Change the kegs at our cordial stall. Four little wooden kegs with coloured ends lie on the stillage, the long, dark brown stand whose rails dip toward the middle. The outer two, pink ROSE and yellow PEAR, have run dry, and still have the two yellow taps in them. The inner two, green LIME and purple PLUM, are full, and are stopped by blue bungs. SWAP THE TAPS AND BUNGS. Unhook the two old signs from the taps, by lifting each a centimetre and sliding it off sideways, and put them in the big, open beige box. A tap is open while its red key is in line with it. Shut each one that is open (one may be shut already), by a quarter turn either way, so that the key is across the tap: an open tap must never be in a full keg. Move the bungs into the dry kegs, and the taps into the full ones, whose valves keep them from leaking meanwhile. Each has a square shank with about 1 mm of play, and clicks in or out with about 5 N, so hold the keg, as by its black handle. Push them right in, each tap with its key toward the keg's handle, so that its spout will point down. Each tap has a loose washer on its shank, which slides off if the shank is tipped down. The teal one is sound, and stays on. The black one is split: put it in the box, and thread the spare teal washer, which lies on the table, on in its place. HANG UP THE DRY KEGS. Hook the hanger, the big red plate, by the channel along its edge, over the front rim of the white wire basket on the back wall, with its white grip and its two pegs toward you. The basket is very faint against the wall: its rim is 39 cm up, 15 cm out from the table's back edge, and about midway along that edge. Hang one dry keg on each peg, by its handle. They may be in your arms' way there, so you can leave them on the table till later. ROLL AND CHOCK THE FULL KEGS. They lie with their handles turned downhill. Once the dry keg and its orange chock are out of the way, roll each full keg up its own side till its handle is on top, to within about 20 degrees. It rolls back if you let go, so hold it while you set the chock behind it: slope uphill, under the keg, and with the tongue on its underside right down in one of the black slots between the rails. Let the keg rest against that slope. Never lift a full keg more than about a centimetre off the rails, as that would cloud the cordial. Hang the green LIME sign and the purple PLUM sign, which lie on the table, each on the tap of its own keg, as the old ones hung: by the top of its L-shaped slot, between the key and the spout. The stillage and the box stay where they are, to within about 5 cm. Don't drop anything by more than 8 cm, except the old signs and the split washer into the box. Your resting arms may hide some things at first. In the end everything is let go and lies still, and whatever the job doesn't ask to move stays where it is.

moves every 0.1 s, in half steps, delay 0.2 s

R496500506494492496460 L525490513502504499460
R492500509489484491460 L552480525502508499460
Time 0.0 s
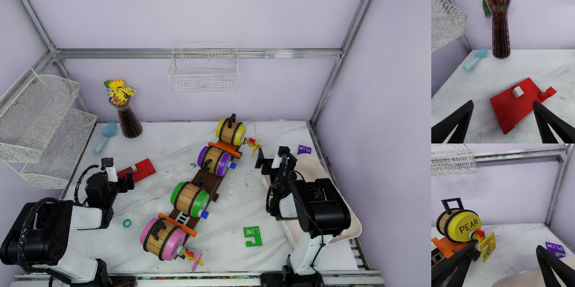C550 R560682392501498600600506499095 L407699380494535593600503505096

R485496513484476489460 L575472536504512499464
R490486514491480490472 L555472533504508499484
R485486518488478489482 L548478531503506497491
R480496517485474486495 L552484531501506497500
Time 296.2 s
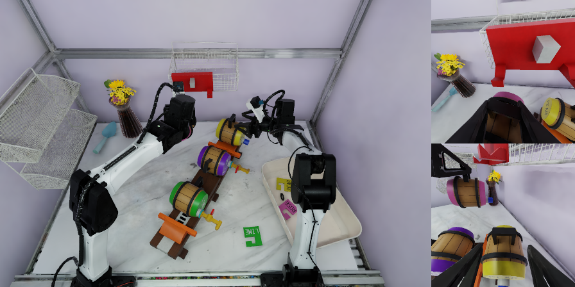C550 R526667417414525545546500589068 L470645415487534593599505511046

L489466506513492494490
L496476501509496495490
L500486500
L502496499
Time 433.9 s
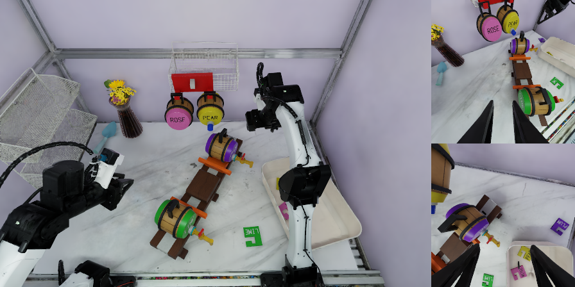C550 R544662403486591540598505521077 L440647338542557570586499450029

R562546536497520497500
R561546539499520496500
R571550542499522496500
R559548538497518497500
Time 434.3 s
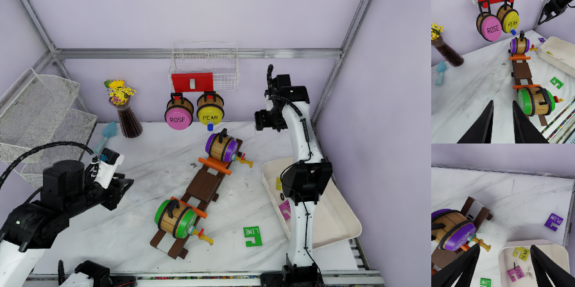C550 R555667407492592539599505510077 L440647338542557570586499450029

R561556537496520495500
R562554536499520496500
R571552538501522496500
R561548533499518496500
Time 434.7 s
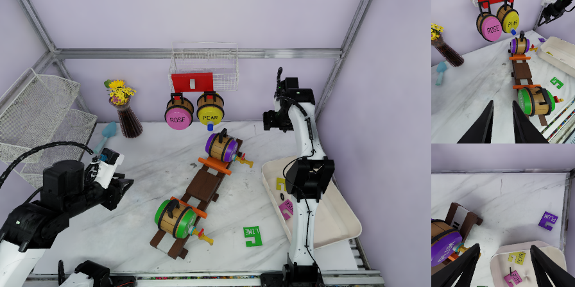C550 R564673411495592539600504502077 L440647338542557570586499450029

R562562530494518496500
R562566528494518496500
R571564529499520496500
R561548524501518496500
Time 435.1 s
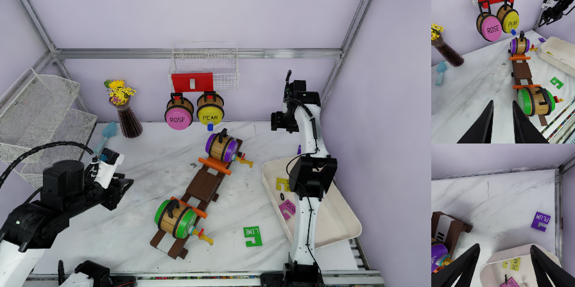C550 R573679415499592538600504493077 L440647338542557570586499450029

R564556521499518496500
R562568522499518496500
R568584520495518497500
R557576515494516496500
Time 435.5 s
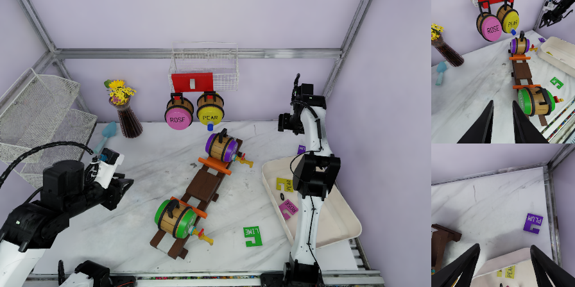C550 R583684417503592539599503485077 L440647338542557570586499450029

R559572514496516495500
R561572512497516497500
R565576512499518496500
R558570510497516497500
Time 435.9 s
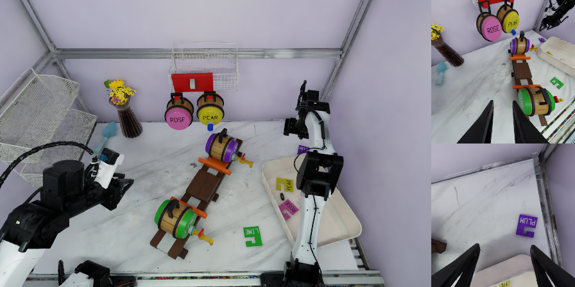C550 R591692418506593537597502478077 L440647338542557570586499450029

R552570506497514497500
R540562508497512497500
R535558505497512497500
R533554506497510497500
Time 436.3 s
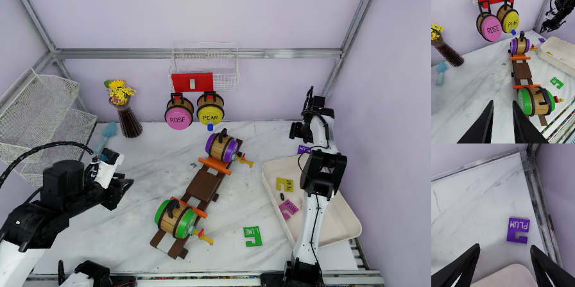C550 R599700419509593537596502471077 L440647338542557570586499450029

R532552502495510497500
R527550500495508497500
R525548498495508497500
R521544499495508497500
